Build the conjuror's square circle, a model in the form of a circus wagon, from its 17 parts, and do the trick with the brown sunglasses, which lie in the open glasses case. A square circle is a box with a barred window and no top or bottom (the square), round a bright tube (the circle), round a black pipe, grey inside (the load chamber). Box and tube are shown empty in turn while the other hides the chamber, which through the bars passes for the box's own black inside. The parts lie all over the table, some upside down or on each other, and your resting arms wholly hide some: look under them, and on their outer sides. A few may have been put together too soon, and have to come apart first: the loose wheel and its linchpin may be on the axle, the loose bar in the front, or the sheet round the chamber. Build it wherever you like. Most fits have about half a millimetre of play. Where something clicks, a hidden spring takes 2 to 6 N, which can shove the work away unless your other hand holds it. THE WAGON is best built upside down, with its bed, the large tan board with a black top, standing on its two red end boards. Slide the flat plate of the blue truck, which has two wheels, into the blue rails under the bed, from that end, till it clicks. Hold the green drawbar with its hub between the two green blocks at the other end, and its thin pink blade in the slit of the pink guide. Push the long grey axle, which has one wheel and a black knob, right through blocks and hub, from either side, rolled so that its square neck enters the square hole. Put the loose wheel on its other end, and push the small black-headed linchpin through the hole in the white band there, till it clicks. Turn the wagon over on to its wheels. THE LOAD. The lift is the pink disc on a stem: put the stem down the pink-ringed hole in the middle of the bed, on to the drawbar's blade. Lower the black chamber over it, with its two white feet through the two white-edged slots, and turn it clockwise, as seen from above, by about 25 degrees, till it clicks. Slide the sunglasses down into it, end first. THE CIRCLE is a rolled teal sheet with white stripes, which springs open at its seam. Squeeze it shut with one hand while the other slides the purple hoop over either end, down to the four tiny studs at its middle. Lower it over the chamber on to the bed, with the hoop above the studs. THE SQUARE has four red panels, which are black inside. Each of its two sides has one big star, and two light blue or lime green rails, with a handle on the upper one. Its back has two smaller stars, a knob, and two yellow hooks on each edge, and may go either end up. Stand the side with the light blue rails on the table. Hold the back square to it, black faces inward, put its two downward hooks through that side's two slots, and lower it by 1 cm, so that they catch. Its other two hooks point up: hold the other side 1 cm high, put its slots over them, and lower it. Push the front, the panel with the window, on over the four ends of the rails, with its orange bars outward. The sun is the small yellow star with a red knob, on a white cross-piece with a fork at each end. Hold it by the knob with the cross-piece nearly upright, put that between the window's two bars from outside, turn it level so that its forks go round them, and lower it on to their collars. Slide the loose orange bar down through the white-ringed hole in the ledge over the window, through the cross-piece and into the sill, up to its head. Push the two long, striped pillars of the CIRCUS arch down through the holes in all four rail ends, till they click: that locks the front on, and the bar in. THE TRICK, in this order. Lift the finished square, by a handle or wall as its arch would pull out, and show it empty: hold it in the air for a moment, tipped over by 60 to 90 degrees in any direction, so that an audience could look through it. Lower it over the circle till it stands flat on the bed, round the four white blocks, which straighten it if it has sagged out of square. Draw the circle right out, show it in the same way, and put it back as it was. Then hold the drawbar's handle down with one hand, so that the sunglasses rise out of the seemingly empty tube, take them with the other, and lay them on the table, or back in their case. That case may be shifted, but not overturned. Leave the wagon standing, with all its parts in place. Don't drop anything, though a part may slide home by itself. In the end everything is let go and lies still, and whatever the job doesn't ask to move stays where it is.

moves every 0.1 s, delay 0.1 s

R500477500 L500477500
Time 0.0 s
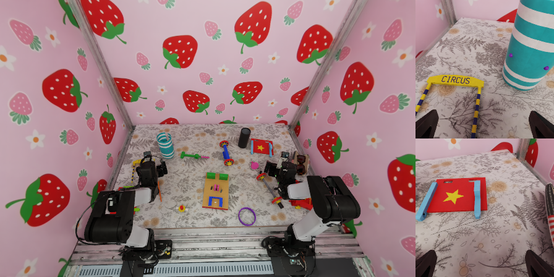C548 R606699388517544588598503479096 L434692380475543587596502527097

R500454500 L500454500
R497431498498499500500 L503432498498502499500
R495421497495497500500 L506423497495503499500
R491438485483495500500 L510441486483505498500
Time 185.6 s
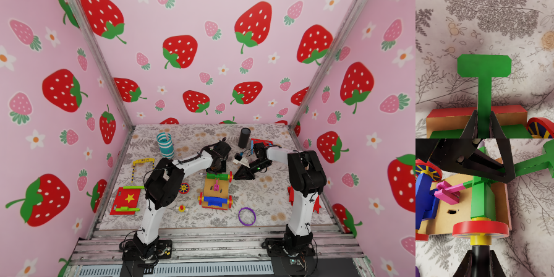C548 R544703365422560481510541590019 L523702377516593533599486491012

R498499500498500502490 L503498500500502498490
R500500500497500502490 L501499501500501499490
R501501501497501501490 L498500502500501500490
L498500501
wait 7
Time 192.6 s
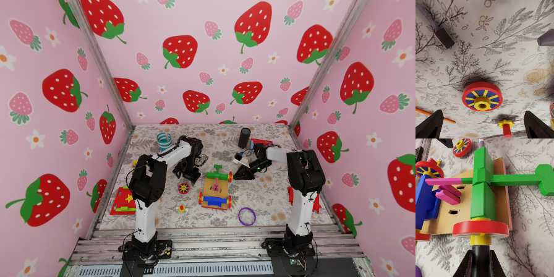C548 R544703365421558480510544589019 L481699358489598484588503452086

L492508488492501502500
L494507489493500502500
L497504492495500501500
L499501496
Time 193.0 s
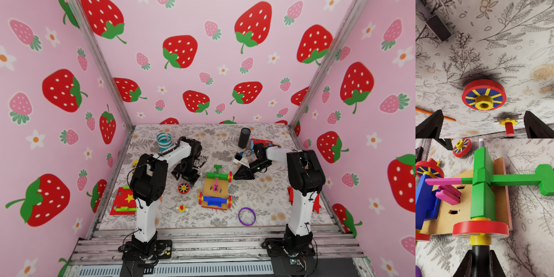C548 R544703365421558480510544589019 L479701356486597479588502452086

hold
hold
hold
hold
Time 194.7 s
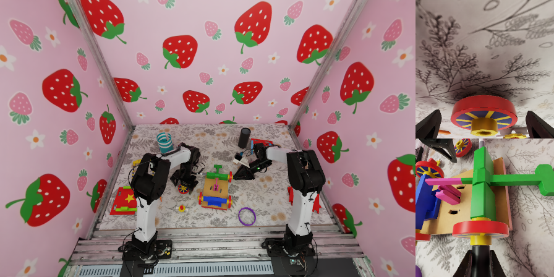C548 R544703365421558480510544589019 L477710352485596475587501451090

L503503504
L503502503
L503501504
L503501504
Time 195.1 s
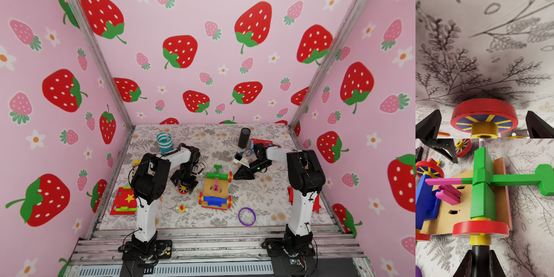C548 R544703365421558480510544589019 L477711352485596476587501451090

L502500502
hold
hold
hold
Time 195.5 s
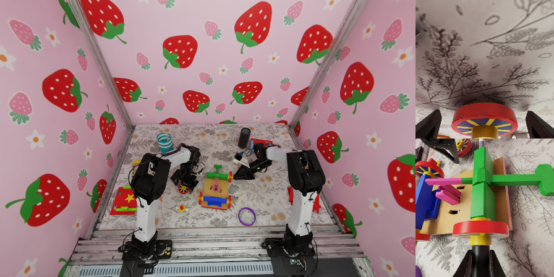C548 R544703365421558480510544589019 L477711353486596477587501452090

hold
L500499500500499500460
L500499500500499500460
L500499500500499500460
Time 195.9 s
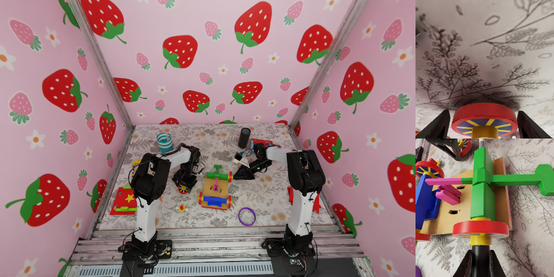C548 R544703365421558480510544589019 L477711353486596477587501452066

L500499500500500500460
L500499500500500500460
L500499500500500500460
L500496500
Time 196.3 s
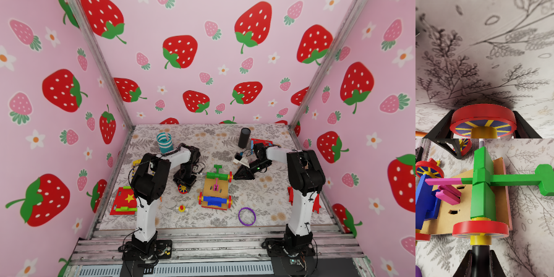C548 R544703365421558480510544589019 L477711353486596477588501452059

L500492500
L500481500
L500470500
L501472502
L500478501
L499486499
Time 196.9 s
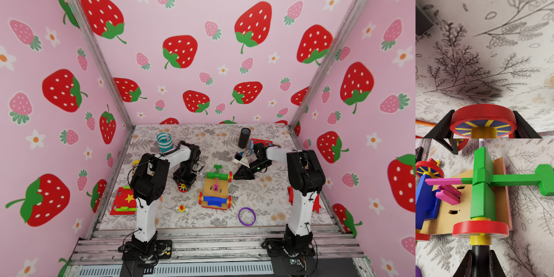C548 R544703365421558480510544589019 L477706353486596477588501452059

L499490499
L500491500
L501491501
L501492502
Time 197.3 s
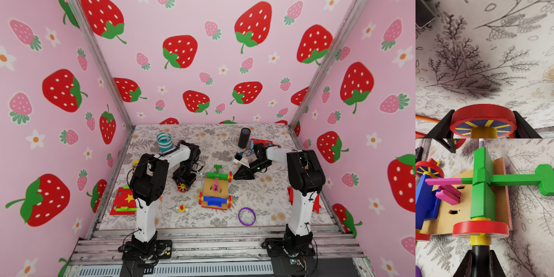C548 R544703365421558480510544589019 L477706352485596475588501452059

L501493502
L501496502
hold
hold
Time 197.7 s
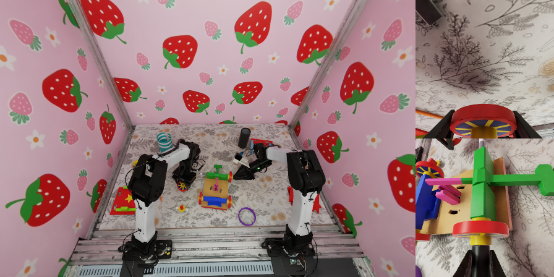C548 R544703365421558480510544589019 L477703353486596477588501452059

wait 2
L502501503504504495490
L504500506507508489490
L506501508511512485490
L508502510512515482490
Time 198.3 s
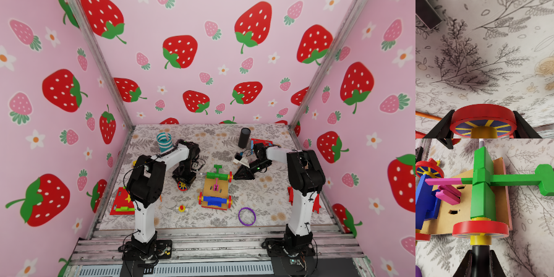C548 R544703365421558480510544589019 L478703353490598481586499449059

L510504513513516481490
L512506515513517480490
L513506515514517480490
L513504516515518480490
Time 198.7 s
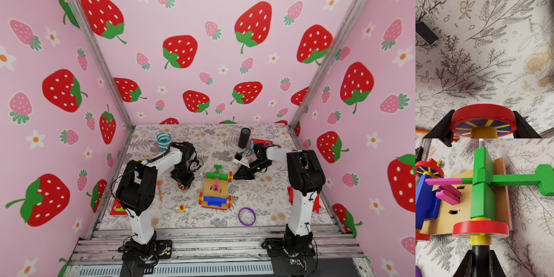C548 R544703365421558480510544589019 L478702355504600492578492438059

L514503516515518479490
L515502517516518479490
L515502517516519479490
L516501516516519479490
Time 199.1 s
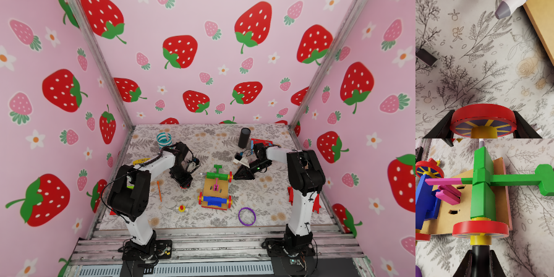C548 R544703365421558480510544589019 L480703357520598501567487427059

L517499517517519478490
L517498517517519478490
L516497516517519479490
L516497515517518479490
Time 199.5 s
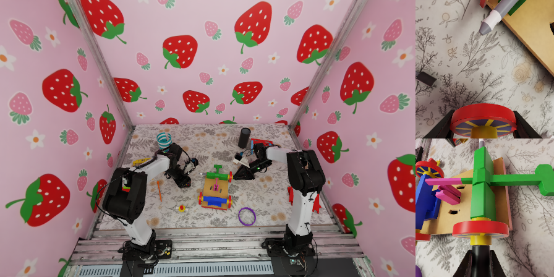C548 R544703365421558480510544589019 L481704359537593507554485417059

L516497513516517480490
L515496512516516481490
L515496511515516482490
L514497510514515483490
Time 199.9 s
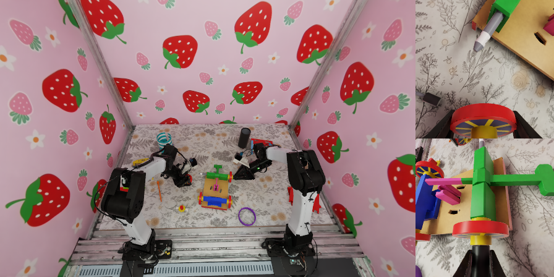C548 R544703365421558480510544589019 L483703362552585511541487410059

L513498509513514483490
L512501507512514484490
L512504505511513484490
L511505504510513485490
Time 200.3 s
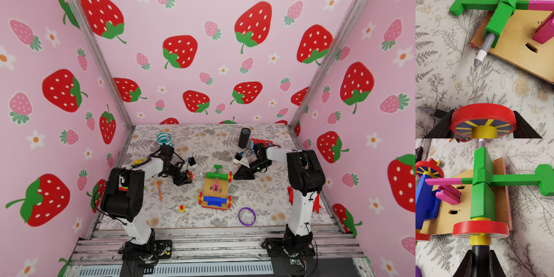C548 R544703365421558480510544589019 L485701364564575514529493405059

L511504504509512486490
L510503505509512486490
L510502504509511487490
L509501505510511487490
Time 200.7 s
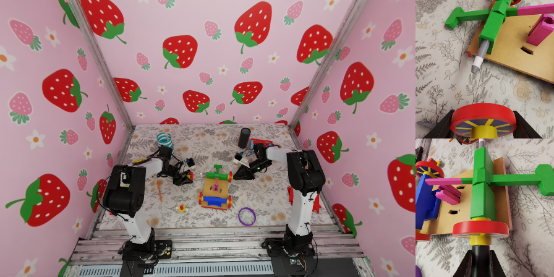C548 R544703365421558480510544589019 L486702365571569512522495402059

L509500505510510487490
L508500506510510486490
L508500506509510486490
L508499506509510486490
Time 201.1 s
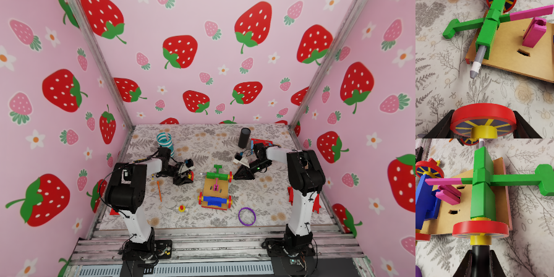C548 R544703365421558480510544589019 L487703365578561510514499401059

L509497507510510486490
L509496507511510486490
L508496507511510486490
L507497506510509486490
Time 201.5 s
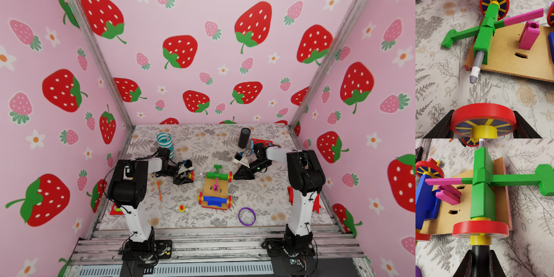C548 R544703365421558480510544589019 L488703367583555508507503400059

L507497506510509486490
L507497505509509486490
L507498504509509486490
L506498504509509486490
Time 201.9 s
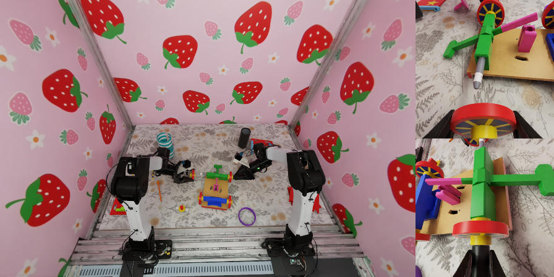C548 R544703365421558480510544589019 L489702369588547505500511401059

L506498502508509486490
L505498501508509486490
L505498501507509486490
L505498500507508486490
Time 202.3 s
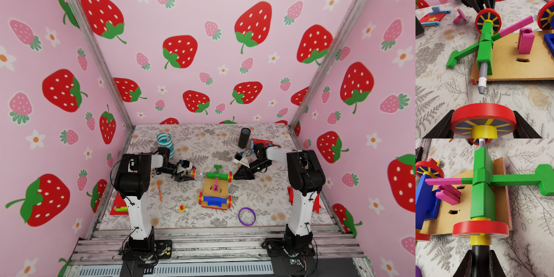C548 R544703365421558480510544589019 L490702370592540502495517402059

L505499499506508486490
L504499498506508486490
L503499498504506488490
L502499497502503490490
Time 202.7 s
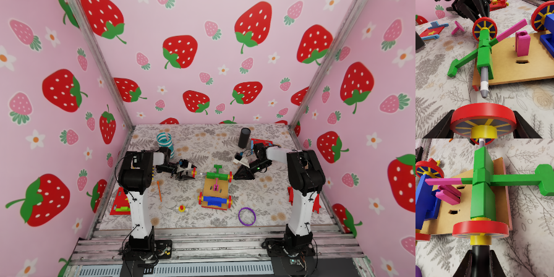C548 R544703365421558480510544589019 L491702371594533497489524404059

L502500495500501492490
L501500497500501493490
L501501497500500493490
L501502497499500494490
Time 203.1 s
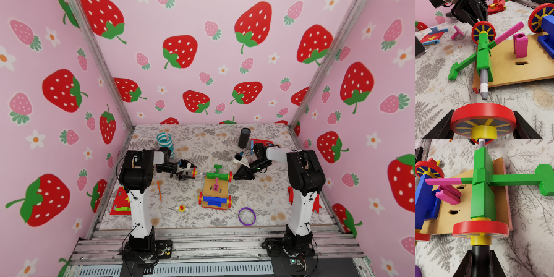C548 R544703365421558480510544589019 L491701371595530496487526404059

L501502498499500495490
L501504498499500496490
L500503498
hold
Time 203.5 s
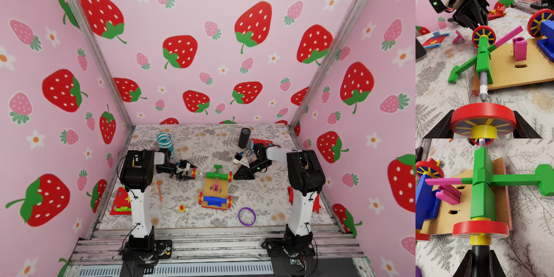C548 R544703365421558480510544589019 L492702371596526496489526404059

hold
hold
hold
hold
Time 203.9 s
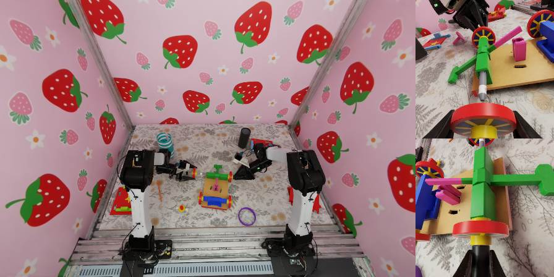C548 R544703365421558480510544589019 L491702371597525496489526404059

L503500500
L506500501500501500490
L507500501
L506499502
L505499501
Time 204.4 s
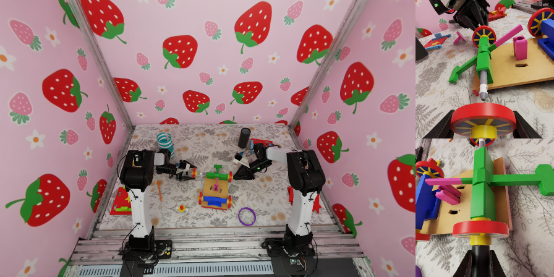C548 R544703365421558480510544589019 L492702371597525496489527404059

L505499500
L504499499
L504499499
L503499499
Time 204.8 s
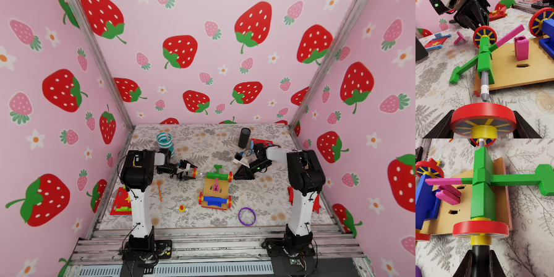C548 R544703365421558480510544589019 L492702371597525496489527404059

L502499500
hold
hold
hold
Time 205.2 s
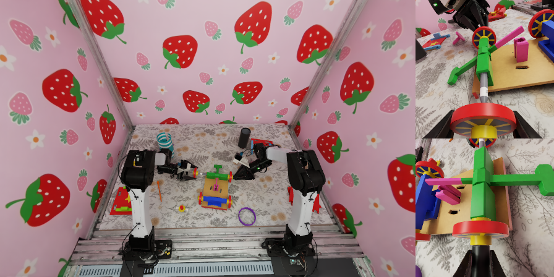C548 R544703365421558480510544589019 L493702371597525496489526404059

L503499500
L506499500
L507499499
L508499498
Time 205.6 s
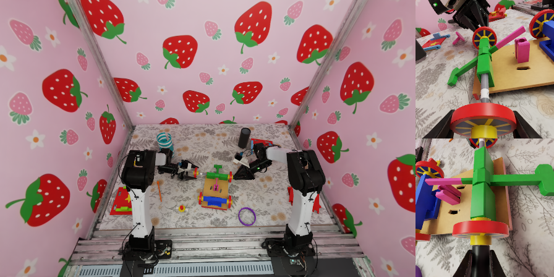C548 R544703365421558480510544589019 L494702371597525495489526404059

L508497499
L509497499
L508496499503501502490
L508496500504502502490
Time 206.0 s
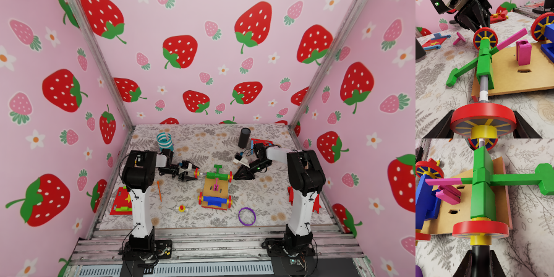C548 R544703365422559480511545589019 L495703371597523496491523403059

L507496499504502502490
L507496499504502502490
L507496499504502502490
L507496499504502502490
L507496499504502502490
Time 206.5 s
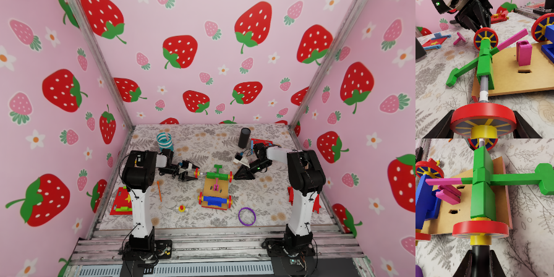C548 R545703365422559480511545589019 L496702371597523496490523403059

L504498500503501502490
L497500501
L493500502
L493500502
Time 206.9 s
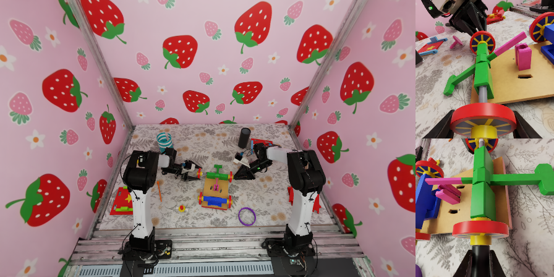C548 R545703365422559480510544589019 L498702370597524494487527405059

L495500501
L496500500
L496500500
L498500500
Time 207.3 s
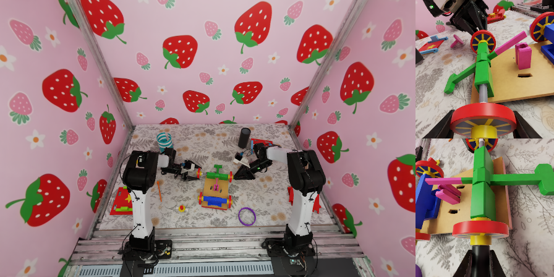C548 R544703365422559480510544589019 L498702370597525494488526404059

hold
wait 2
R498499499 L501500499
R497499499500499501490 L502499499
R497498499 L506499498
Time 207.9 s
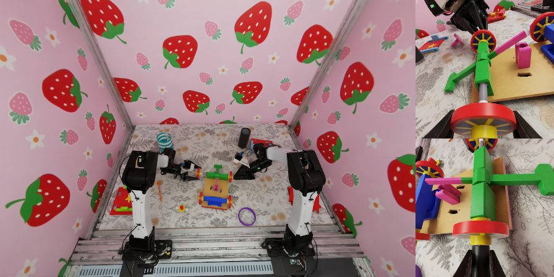C548 R544703365422559480510544589019 L497702370597525495488526404059

R498498499 L510499498
R498499499 L513499499
R498499499 L516499499
R498498499 L518499499
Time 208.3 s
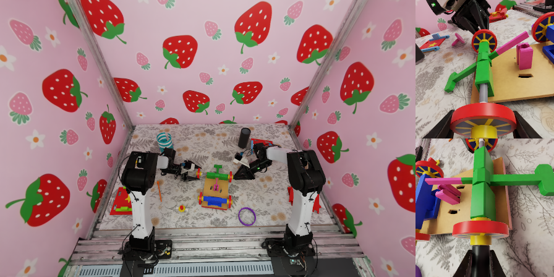C548 R544703365422559480510544589019 L498702370597525496490525404059

R498499499 L517499499
R498499499 L514499500
R499498499 L513499500
R499498499 L513499500502501500490
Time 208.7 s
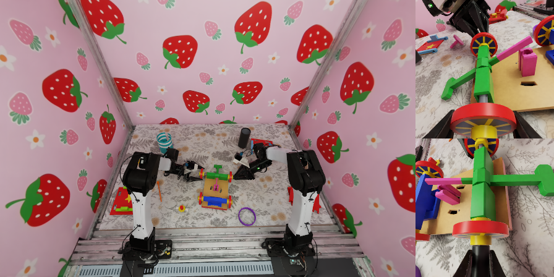C548 R544703365422559480510544589019 L502702370597525496489524404059

L513500499
R501499500 L509500501
R502500501499501500490 L504500503
R502500501 L502500503
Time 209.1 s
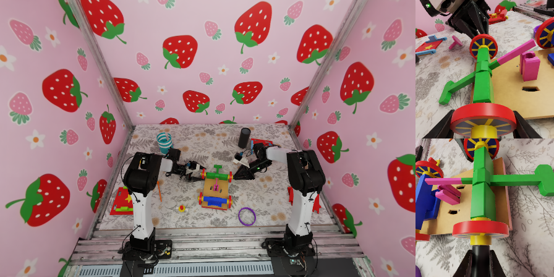C548 R544703365422559480510544589019 L504702369597525495489524404059

R502500500 L502500503
R502500501 L503500503
R502500501 L503500503
R502500500 L502500504
R502500500 L502500503
R502500500 L502500502
L502500502
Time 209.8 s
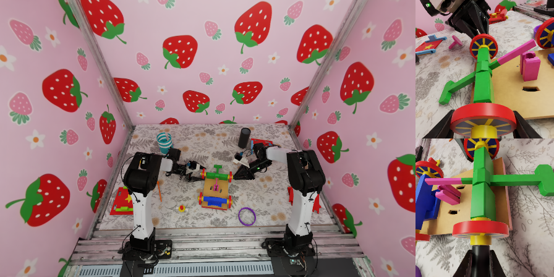C548 R544703365422559480510544589019 L504702369596526495489524404059

L502500502
L502500502
L501500502
hold
hold
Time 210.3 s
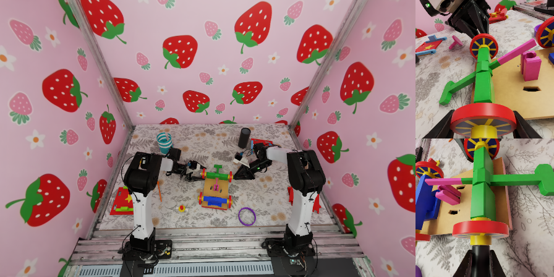C548 R544703365421559480511544589019 L504702370596526495488525404059

hold
hold
R498499499 L502499499
R497498499501499501490 L503498498500501499490
R497498499 L503500497
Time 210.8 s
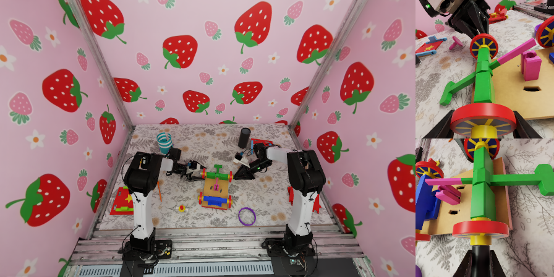C548 R544703365421559480511544589019 L505702370596526495488526404059

R497498499 L502501496500501499490
R497498499 L502501497
R497498499 L502501498
R497498499 L502500498
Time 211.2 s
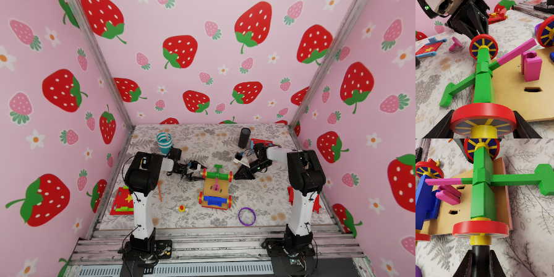C548 R544703365421559480511544589019 L505702370597526495488527405059

R497498499 L502499498
R497498499 L502498498
R497499499 L503498497
R498499499 L502498497
R498499499 L502498496
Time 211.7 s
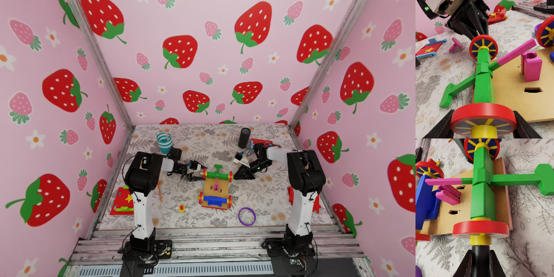C548 R544703366421559481511544589019 L505702370597525495488527405059

R498499499 L502499495
R498499499 L502500495
R498499499 L502500495
R498499499 L502501495
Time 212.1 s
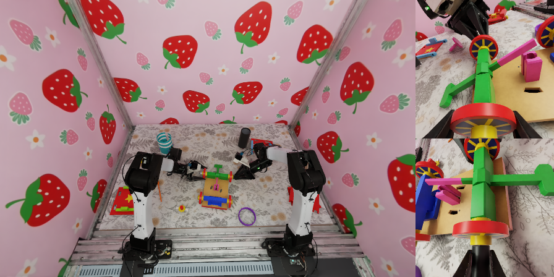C548 R544703366421559481511544589019 L505702370597525495488527405059

R498499499 L502500496
R498499499 L502499496
R500500499 L500500498
R502501500500500499490 L498500499499499500490
R502501500
R502501500
R502501500
R502501500
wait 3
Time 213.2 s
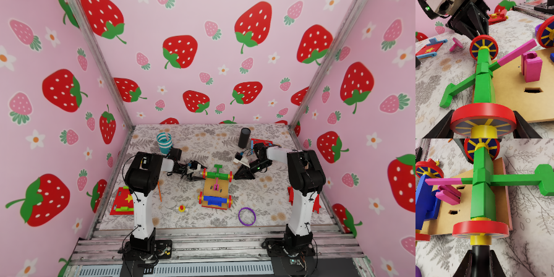C548 R544703366421559481511544589019 L505702370597525495488527405059

hold
hold
hold
hold
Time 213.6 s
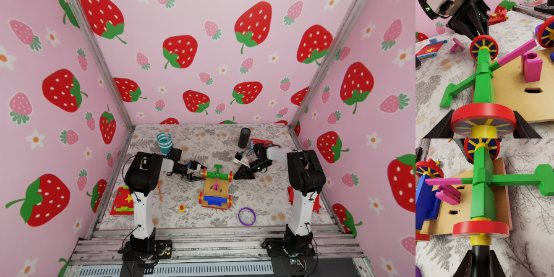C548 R544703366421559481511544589019 L505702370597525495488527405059

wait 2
L500500499499500501530
L500500499499500501530
L500500499499500501526
hold
